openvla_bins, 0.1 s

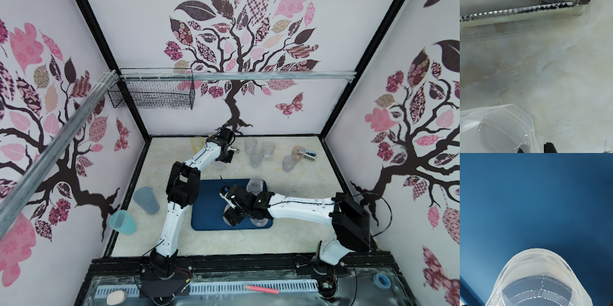R 12 250 824, -40 30 87, 66 -57 50, 84. L -29 27 1024, 9 25 96, 94 29 -17, 9. Camera 878, 1 -65 -76

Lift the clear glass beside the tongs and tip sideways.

131 127 124 126 131 126 236 127 127 122 125 127 129 0
